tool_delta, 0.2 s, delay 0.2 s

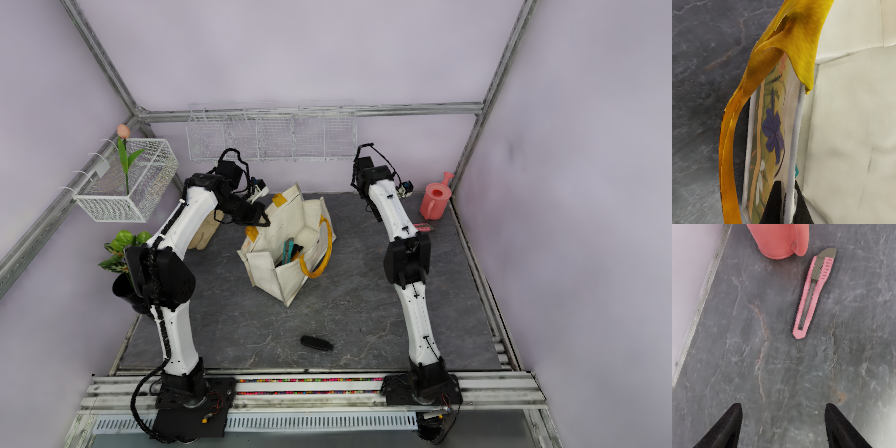R 159 727 650, 39 86 34, 34 21 -92, 58. L -235 688 561, 50 85 17, 84 -41 -36, 5. Camera 878, -1 78 63, 100 2 0

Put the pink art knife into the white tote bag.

R518517555488503510501 L500500500500500500495
